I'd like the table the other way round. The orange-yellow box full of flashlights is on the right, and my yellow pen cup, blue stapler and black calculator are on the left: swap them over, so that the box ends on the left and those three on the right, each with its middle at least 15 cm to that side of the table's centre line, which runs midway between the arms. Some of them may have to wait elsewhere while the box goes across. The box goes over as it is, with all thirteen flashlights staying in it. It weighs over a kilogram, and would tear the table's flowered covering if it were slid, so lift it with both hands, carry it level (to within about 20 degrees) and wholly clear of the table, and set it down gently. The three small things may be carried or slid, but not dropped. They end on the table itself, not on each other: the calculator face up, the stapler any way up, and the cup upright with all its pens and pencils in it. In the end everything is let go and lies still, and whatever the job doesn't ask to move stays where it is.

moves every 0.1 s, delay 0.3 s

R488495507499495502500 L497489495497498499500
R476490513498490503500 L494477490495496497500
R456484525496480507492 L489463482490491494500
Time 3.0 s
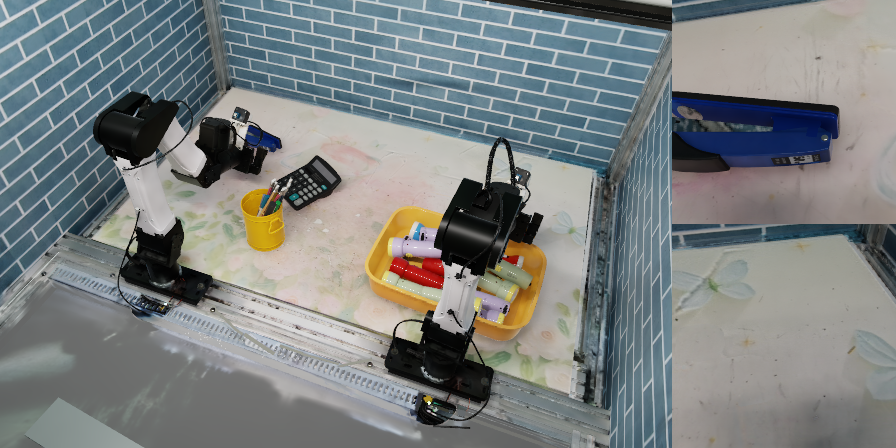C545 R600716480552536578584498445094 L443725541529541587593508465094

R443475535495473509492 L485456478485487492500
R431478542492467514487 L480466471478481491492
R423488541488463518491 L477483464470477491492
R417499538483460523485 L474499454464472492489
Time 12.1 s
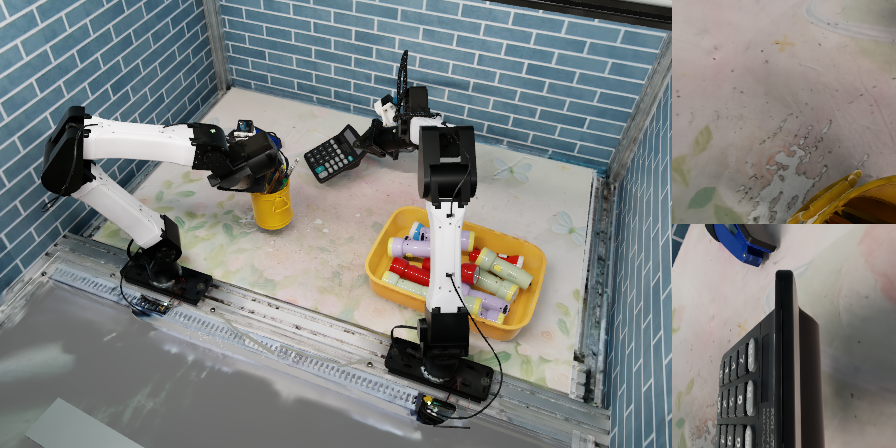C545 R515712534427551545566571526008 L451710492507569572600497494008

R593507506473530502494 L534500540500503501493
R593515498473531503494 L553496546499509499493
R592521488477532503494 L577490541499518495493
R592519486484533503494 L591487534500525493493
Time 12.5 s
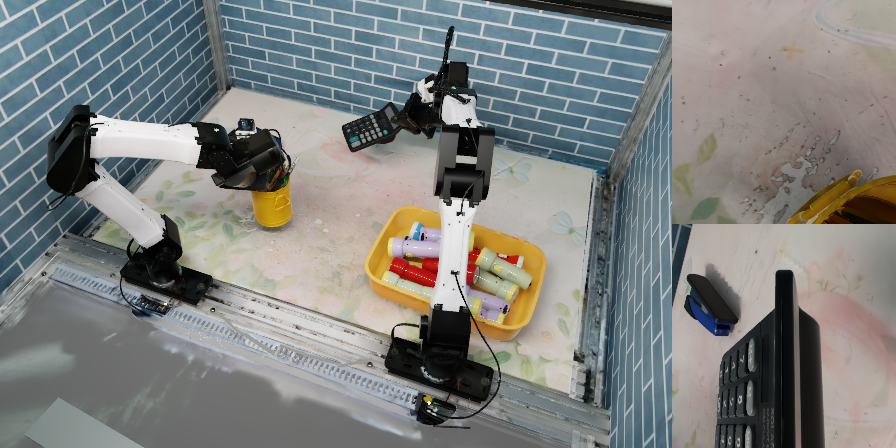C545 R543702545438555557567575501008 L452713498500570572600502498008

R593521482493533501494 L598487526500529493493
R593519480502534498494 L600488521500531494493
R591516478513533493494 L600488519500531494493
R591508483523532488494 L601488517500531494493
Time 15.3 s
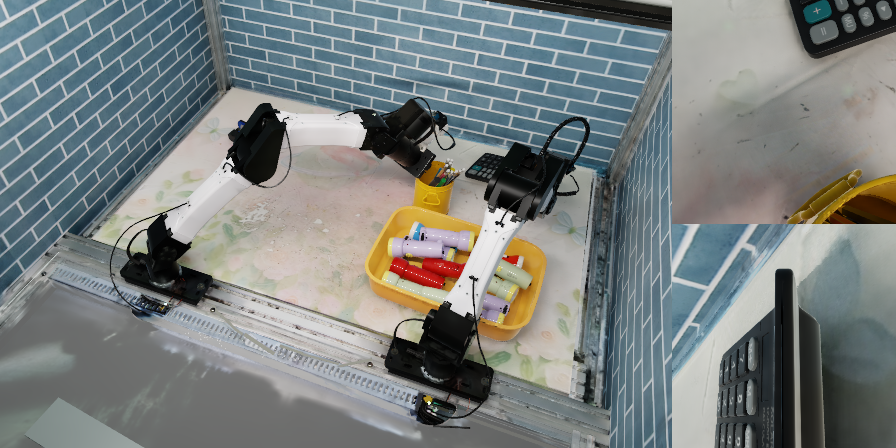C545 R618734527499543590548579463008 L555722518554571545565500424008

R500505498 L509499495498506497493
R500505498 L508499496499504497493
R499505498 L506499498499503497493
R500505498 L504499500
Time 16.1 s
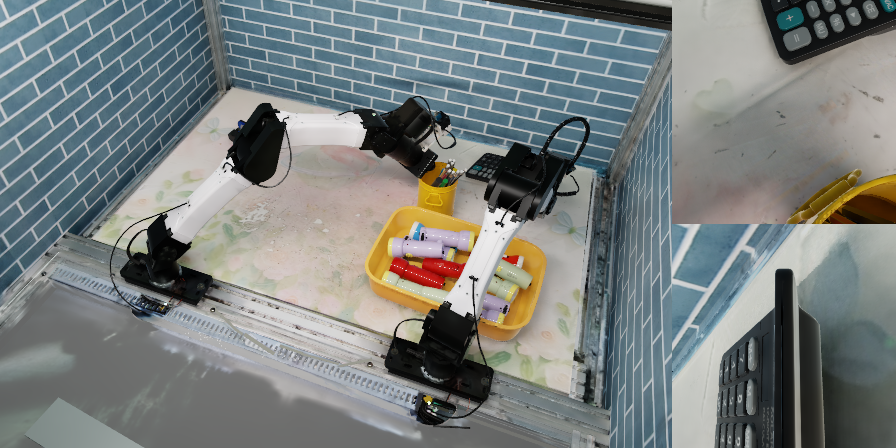C545 R618734527500543590548579463008 L558721517558570541560496420008

R500504498
R500504498
R500504498
R499504499
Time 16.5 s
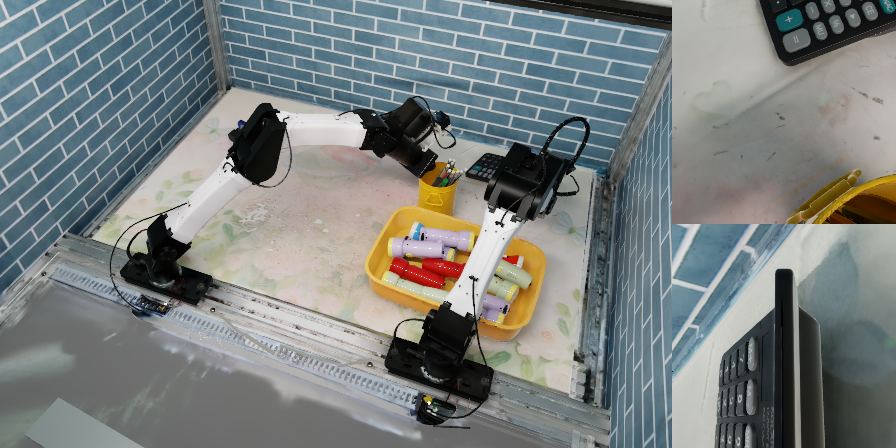C545 R618734527500543590548579463008 L558722517558570541560496420008

R499504498
R499504499498500501523 L500500500501499500519
R500505498498500501524 L500500500501499500519
R499503499500499500528 L499494501500499500525
R499491503504498499511 L495493501500499503511
R506472501506499497506 L494486501499499504506
R513463494505501498500 L493478501499499504500
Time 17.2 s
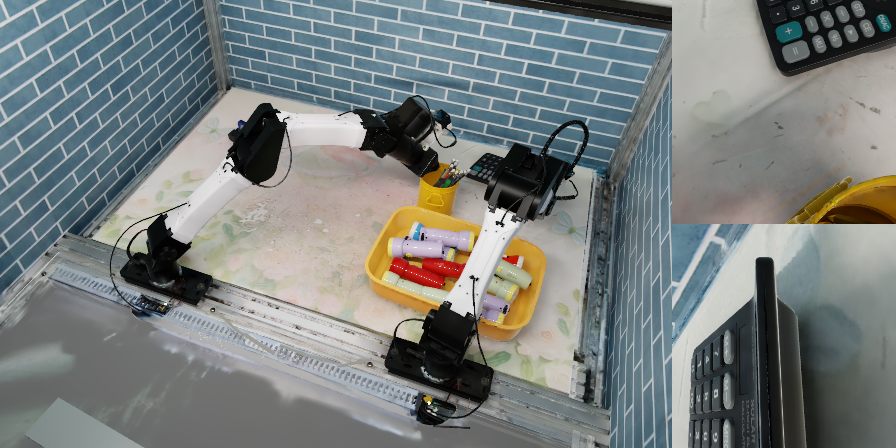C545 R618740525500549587545578456034 L559720517560568541560495420029

R520453487505503498500 L489471498499500504500
R527443481505505498500 L483473494498500506500
R519431477505503494500 L476472489497500508500
R507423475505500491500 L472460485497500506500
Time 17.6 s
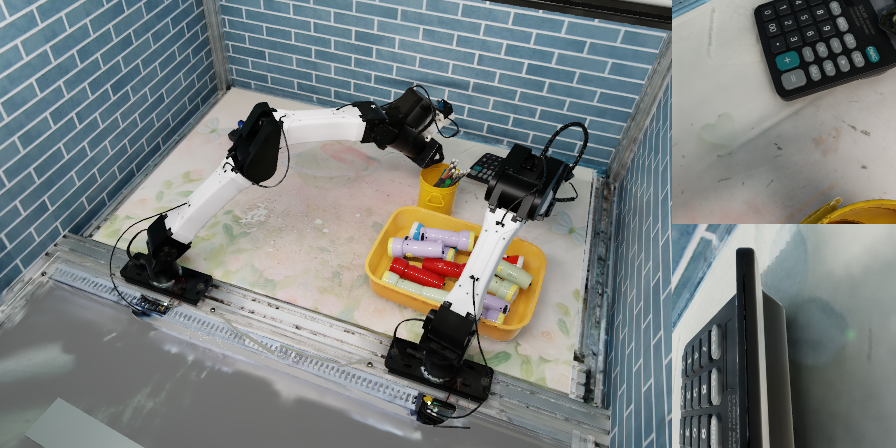C545 R619740525501549587544578456039 L560712518563566542560495420034

R482420467501493486500 L462460476494497505500
R466421459498488481500 L453462468491493504500
R458432447493483476500 L438479457485485504500
R458443438489479473500 L430497447479479506500
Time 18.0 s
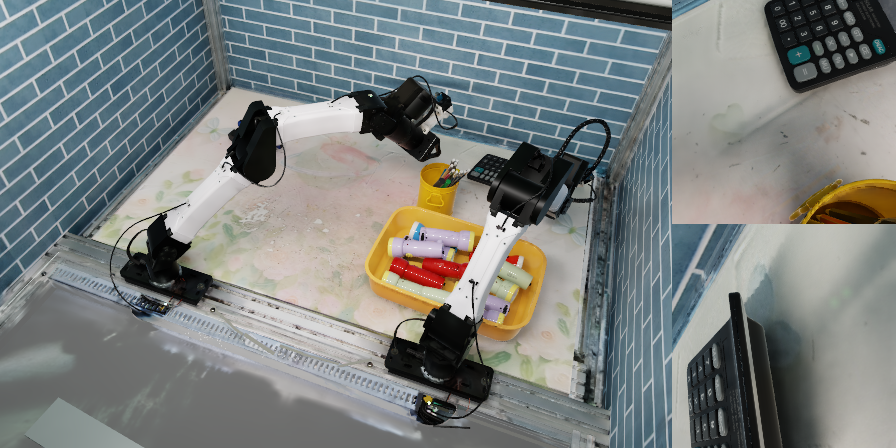C545 R624728513507553584543575449040 L555706516559570541560496420034

R464461429485477472500 L426516439476474508500
R469476422481475472500 L426523439475469508500
R477488415479476473500 L439528435477470510500
R481493412478475475500 L452529430480472510500
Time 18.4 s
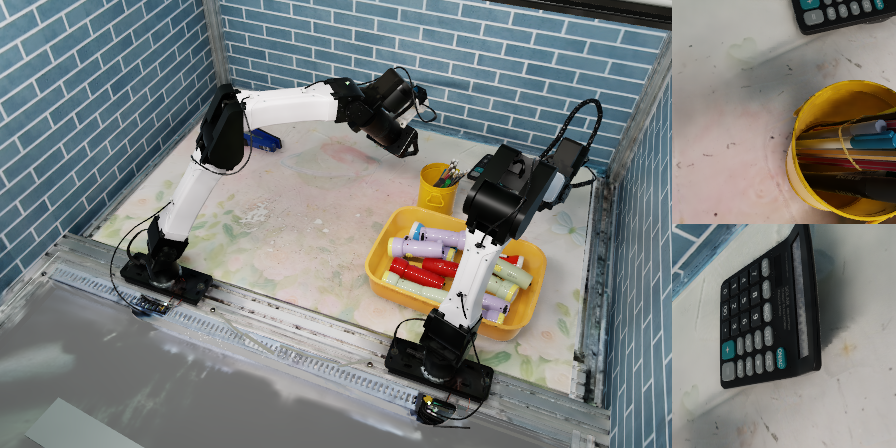C545 R610712495505562578565557450040 L537702502551578537572485432034

R482494411479475478500 L471522435486480509514
R481493412479474481500 L478517440490486509514
R480492413481477485500 L481507466495490508508
R478492414482479489500 L481504488498492507500
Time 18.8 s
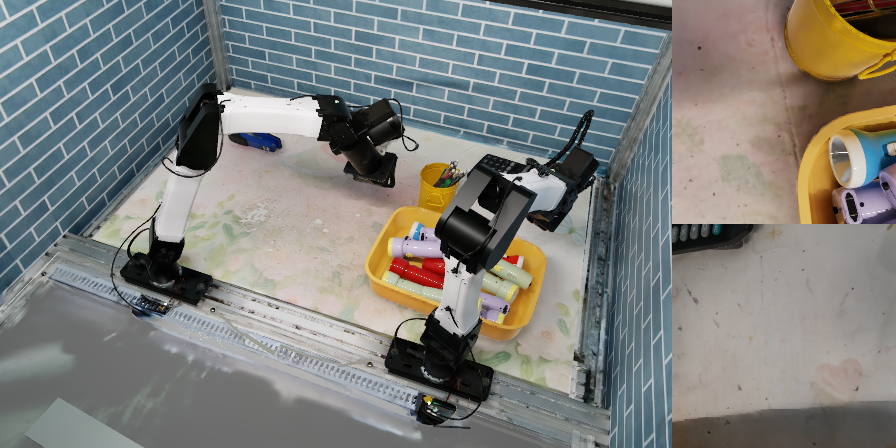C545 R605712468508578562584528454040 L526711479539587529585478453040

R477492416485486493505 L482502501500494507500
R477492419488492495505 L483501505501495507500
R478494433492498497506 L484501504501496507500
R481495447496501498500 L485501503501497507500
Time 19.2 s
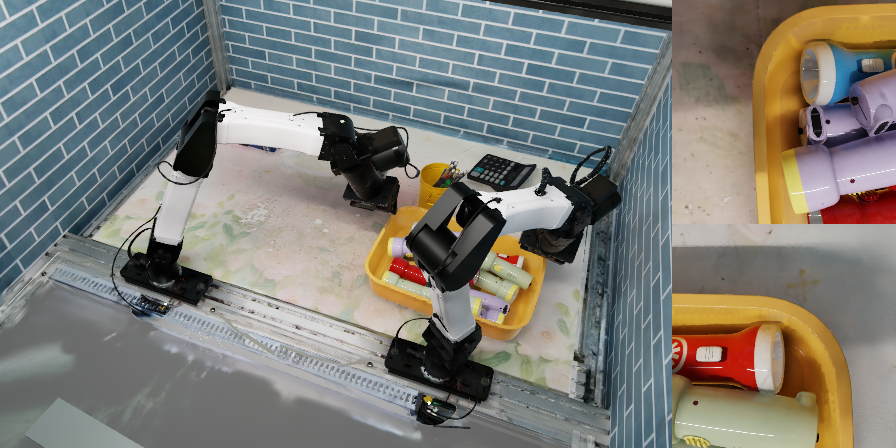C545 R602713439510589544592509461042 L525713469537589526588476459047

R485495473 L487501503501498506500
R491493492502496498500 L489502502501499505500
R495491504503495497500 L492503501501499504500
R498490507504496496500 L495502500
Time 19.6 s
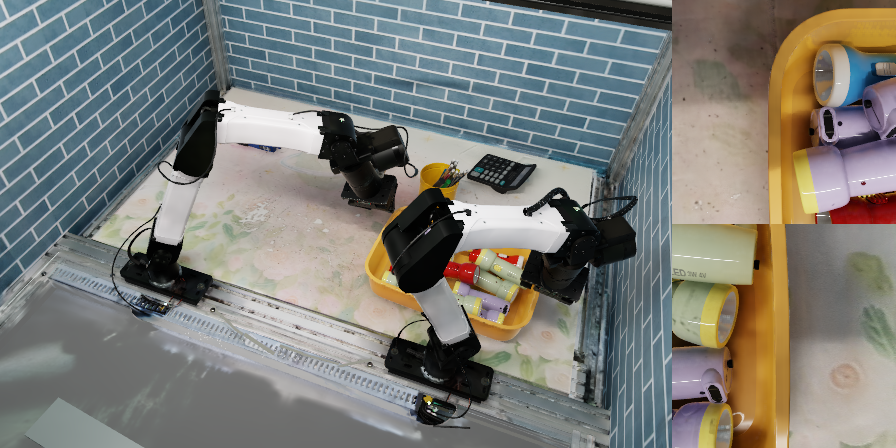C545 R598714419511593535590506456047 L524712470534590527589478461047

R499490507505498496500 L498501500
R500489507505498495500
R500490507505499496500
R500492507504499497500
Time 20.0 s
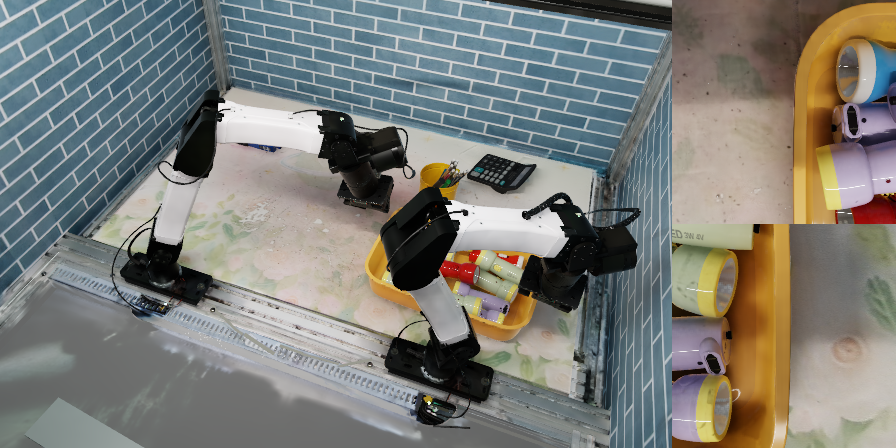C545 R597714417510594534591506458047 L521713471530591529591482462047

R501495506504499499500
R501497504
R502497502
R502498500
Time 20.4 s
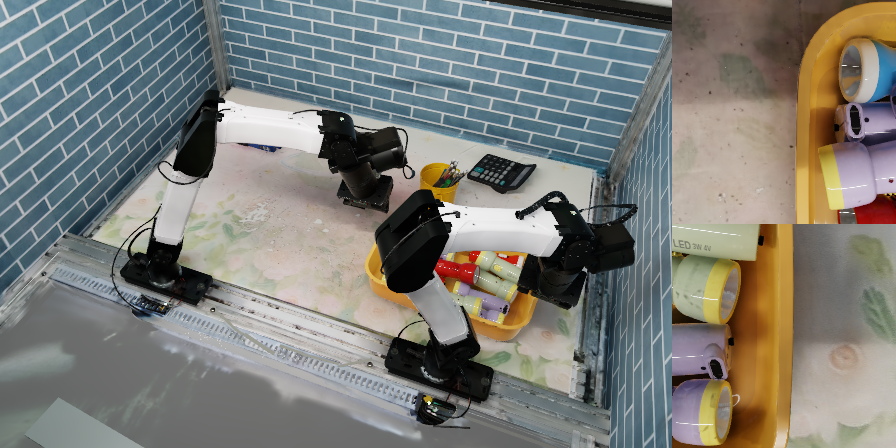C545 R596712418512592536591504459047 L521713471530591529591482462047

R502498500
R502498499
R502499499
hold
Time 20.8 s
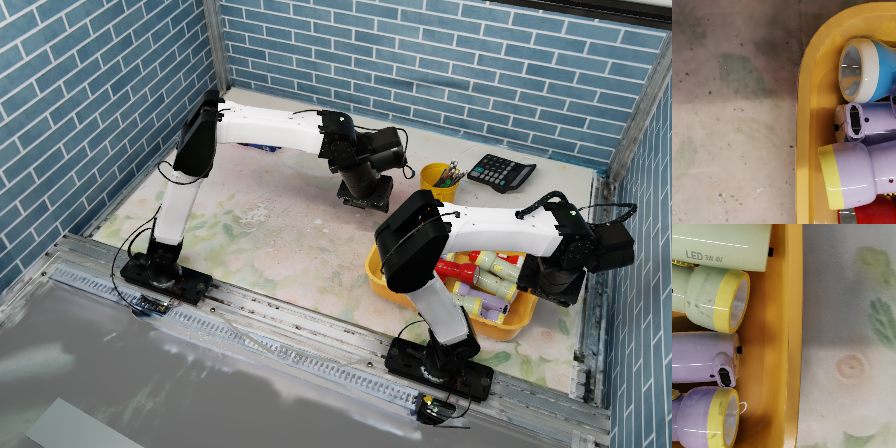C545 R596712419512592538591505460047 L521713471530591529591482462047

hold
hold
hold
hold
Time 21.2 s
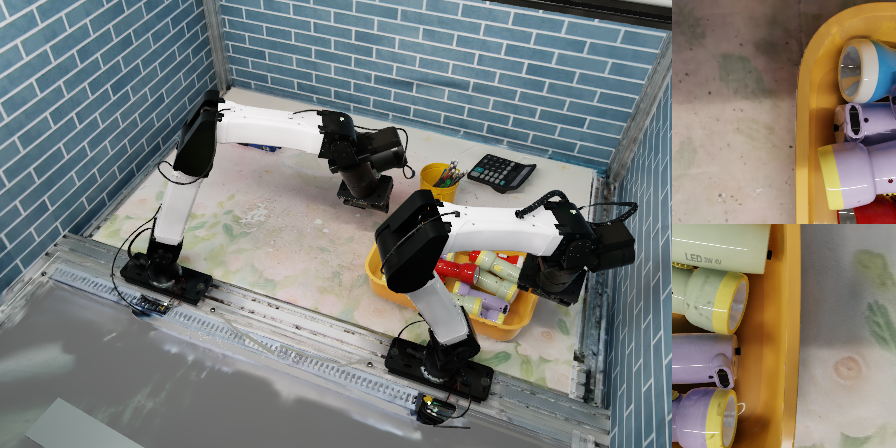C545 R597712419512592538592505460047 L521713471530591529591482462047

hold
R504516506499503500500 L505511505500501500500
R507532511499506500500 L510521510
R509550517499505500500 L516536516500502501500
R511559519499503500500 L517549520499503502500
R516550516499502497500 L516552518499503503500
R518538514499501495500 L515548513498502502500
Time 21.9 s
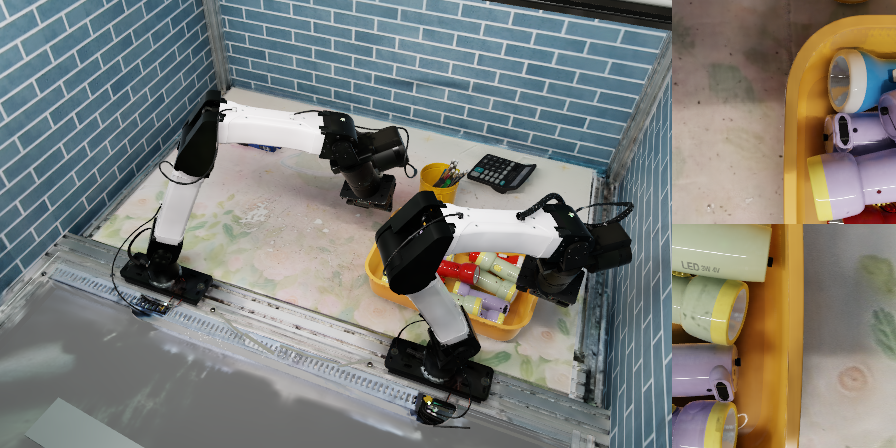C545 R596719422510592539591507460047 L524715473532590530590480462047

R517520508500501493500 L514536507
R513510504499501494500 L511529504
R507506500499502496500 L506519501
R502506498498502498500 L502513500
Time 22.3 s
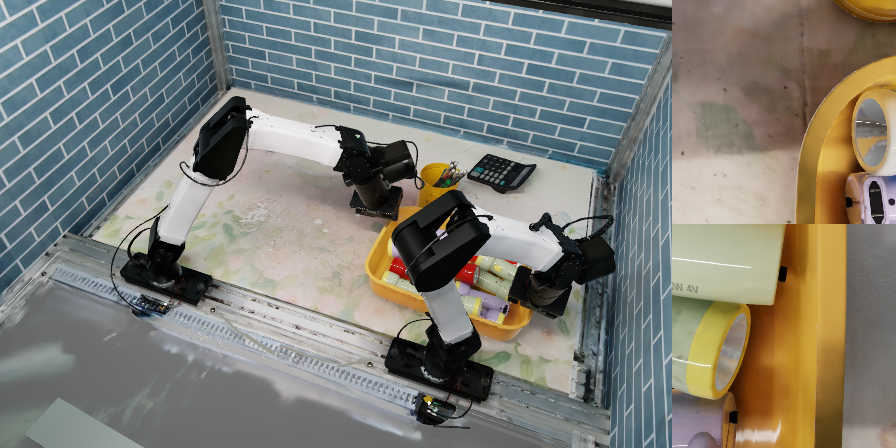C545 R598732427508592538592508461047 L528729479530591530591483463047

R500507498 L499511499
R499507497 L497511498
R498506498 L496511498498501502500
R499504498 L496511498498501503500
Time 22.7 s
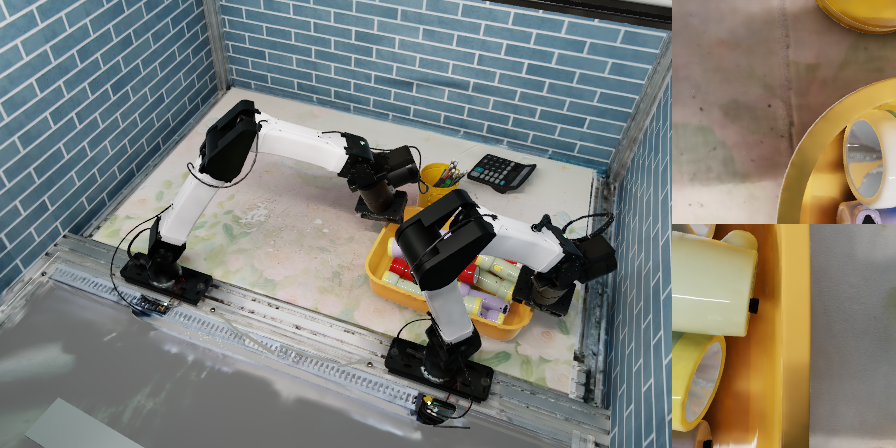C545 R600732427512591539592505461047 L531731480532590530591480462047

R499503499499500500460 L496511498499501503460
R500502500500500500460 L497508498499501502460
R500501500500500500472 L498504499499501501471
R499500500500499500492 L498501499500500501492
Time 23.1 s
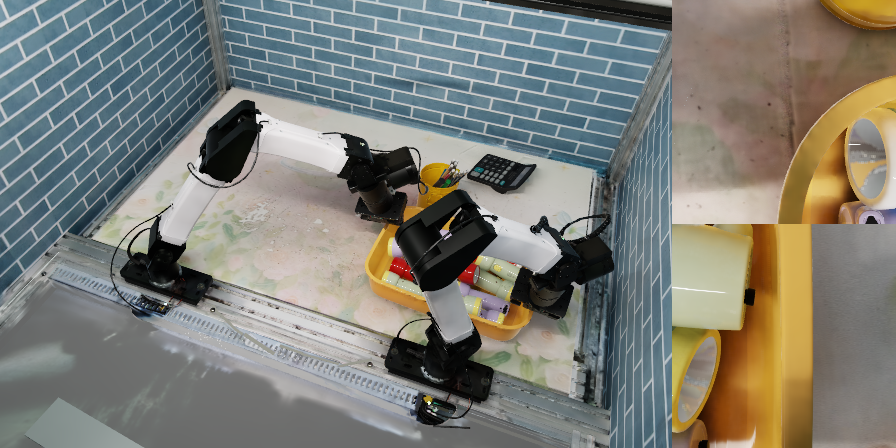C545 R600733427512592537591504460038 L531733480531590529591481462038

R499499500500498499493 L498501499499499500493
R499498500500497499493 L498500499499499500493
R499490500500497499493 L498492499
R499481500500497499493 L498483499
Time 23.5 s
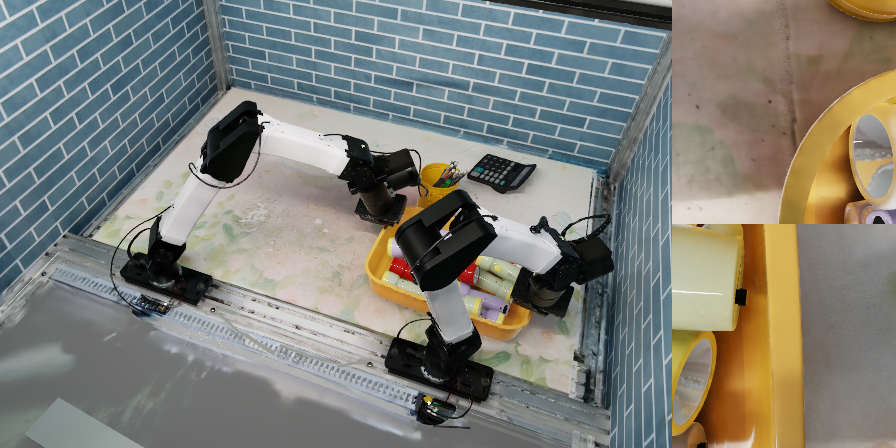C545 R600734427512592537590505457008 L531734480531591529590482460008

R500470500500497499493 L498472499
R501460501500497498493 L498462499
R503463502501497497494 L501463501
R506468506504497495494 L505466505503497496493
R507474508505497494494 L506471507504497495493
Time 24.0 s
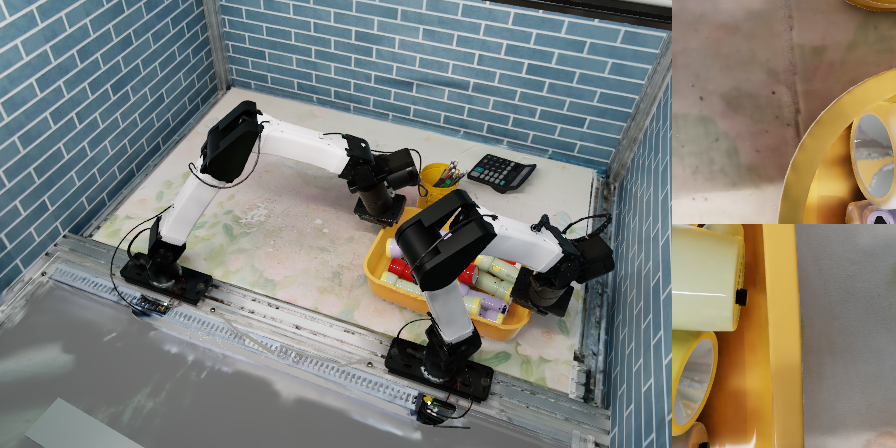C545 R599732425509594534590507457008 L529733478528593525590484460008

R507477508505497494494 L505473507504497495493
R509477509506497494494 L507473508504497494493
R509477510506497493494 L508472508505497494493
R510478510506497493494 L508474508505497494493
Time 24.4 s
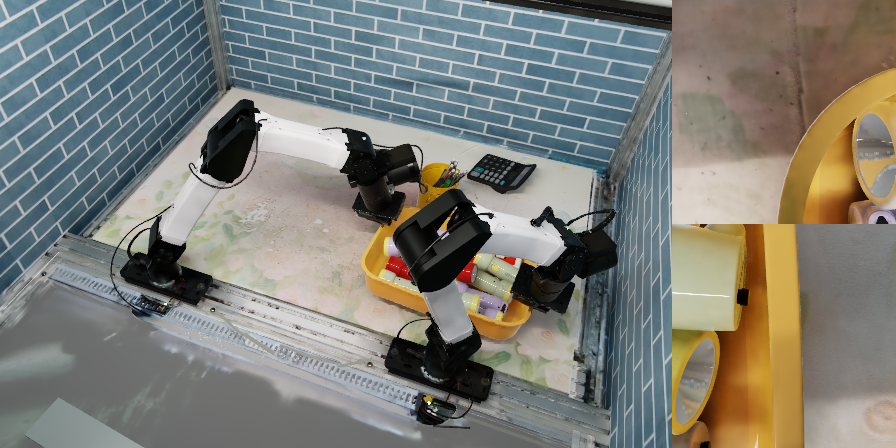C545 R598730424507595532590508456008 L528731477526594524590485460008

R508484509506497494494 L506478508504497495493
R505492507504497496494 L503484506503497496493
R502498505503497498494 L501487504502498497493
R502499503 L501490503501498497493
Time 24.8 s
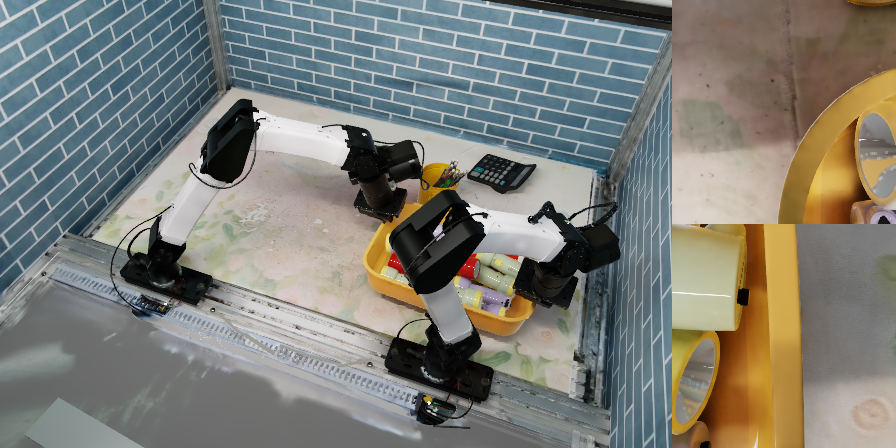C545 R600724426511593534590505457008 L530728478528592526590484460008

R502500503 L501490503501498497493
R501500502 L501490503501498497493
L502491502500499497493
L502493501500499497493
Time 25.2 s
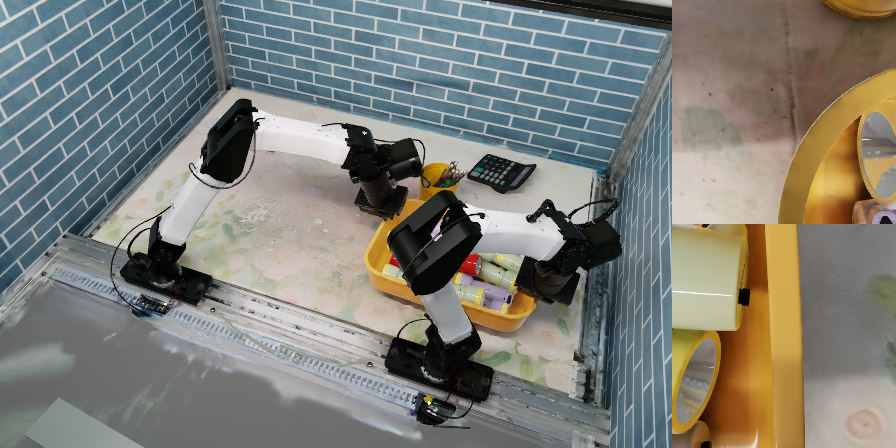C545 R600724426512593536591505458008 L530727479528592527590485460007

R501501498 L503494501499499497493
R501502498 L503496500499499497493
R501502498 L504496500499499497493
R501502498 L504496500499500497493
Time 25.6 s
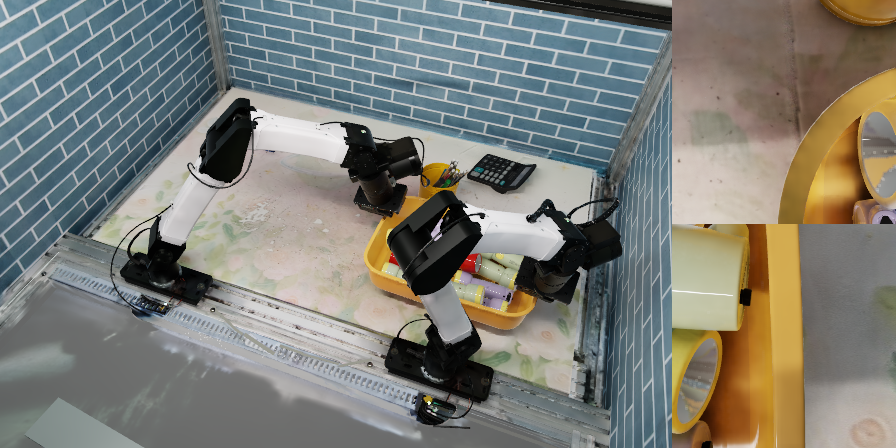C545 R600723427511592538591506459008 L529726479528592529591485460007

R501502497 L504497500499500497493
R501502497 L504497500499500497493
R501502497 L504497500499500497493
R500502497 L504498500
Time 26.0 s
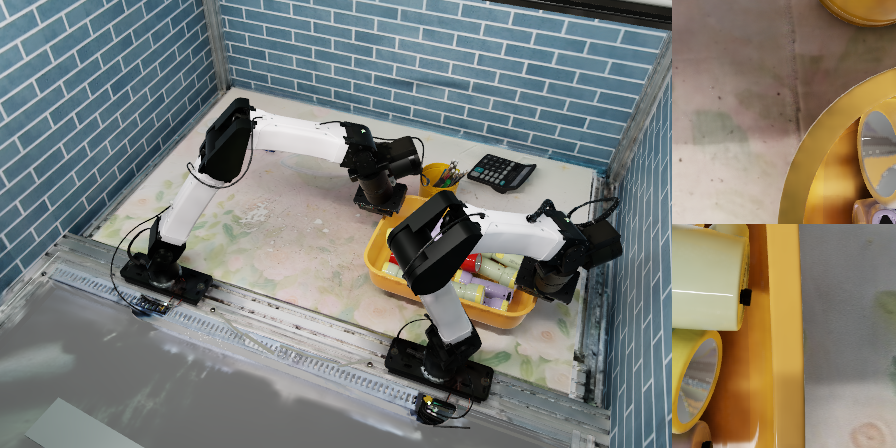C545 R600723428511591539591506460008 L529725479528592529591485461007

R500502497 L504498500
R500502497 L504498500
R501502496 L504498500
R501502496 L504498500
R500502497 L504497500
R500502498 L504497501
R500502498 L503497501
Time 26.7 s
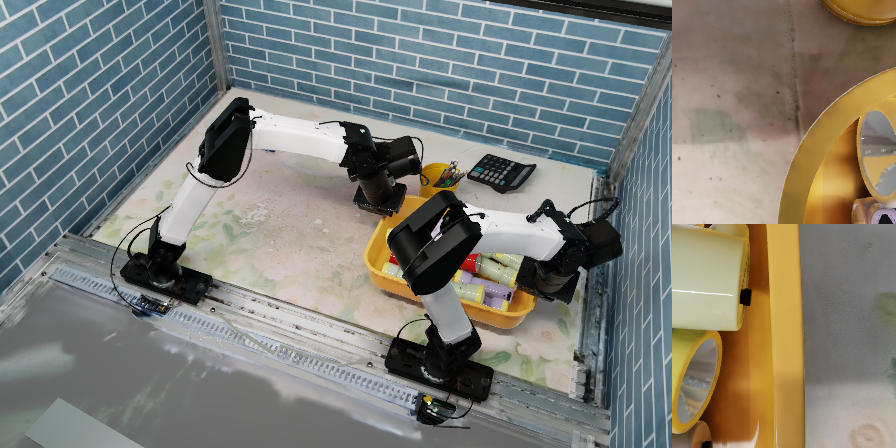C545 R600723428512591539591506460008 L529726479528592528591484461007

R495493500 L499489502
R491485501 L494480504
R480477505 L483472508
R470472510 L472468513
R454481515498501502494 L457476518
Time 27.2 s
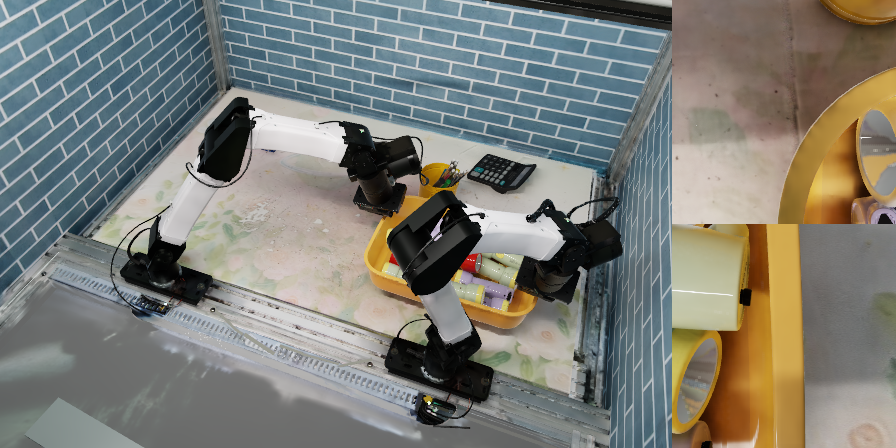C545 R600722428512591539591505460008 L529725479529592528591483461008

R444491516497502504494 L448487521
R440501514496503505493 L446498521
R442508510495504505493 L450504521501502502493
R447511507494505505493 L456508520501502503493
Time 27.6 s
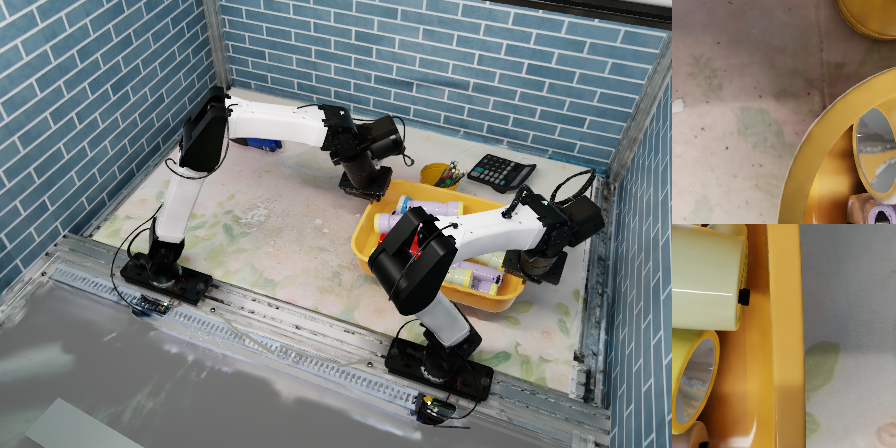C545 R591714433514590542592503462008 L519716483531591528591481463008

R451512505493505504493 L460509520501503502493
R453512504493506504493 L463509520502503502493
R454512504493506503493 L464509520502503502493
R453512504493506503493 L462509520502503502493
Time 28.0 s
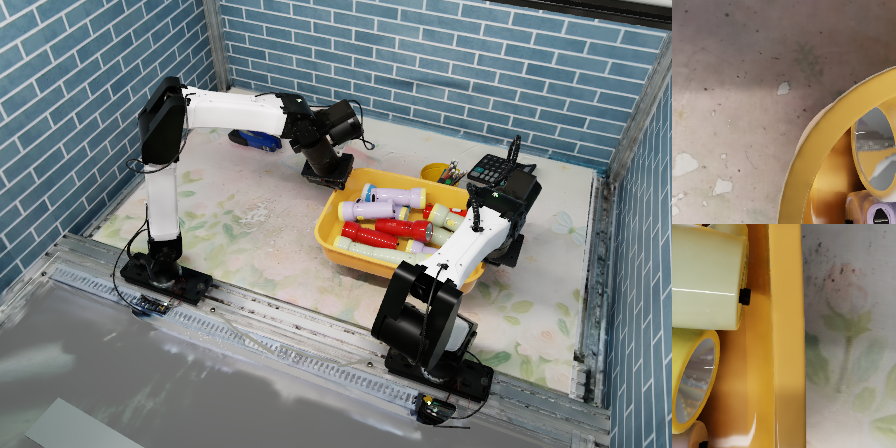C545 R571712442513589543594504465008 L498714489530591527591480465008

R452513504492506503493 L461510521502503502493
R447512507492506503493 L454511523501503502493
R442509509492506502493 L450510525501503501493
R438506511492506501493 L446508528502504501493
